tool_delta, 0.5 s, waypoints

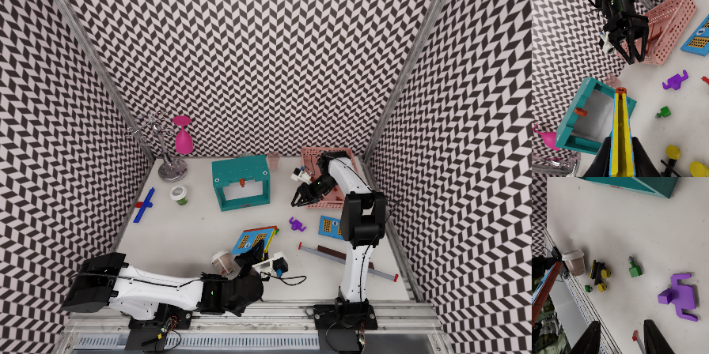R 109 731 470, -68 70 -20, 60 69 39, 39. L -18 674 282, 36 19 91, 51 78 -36, 14. Camera 878, -1 77 64, 100 1 0

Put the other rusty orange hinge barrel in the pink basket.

R476417543536488557501 L498501500500499502486
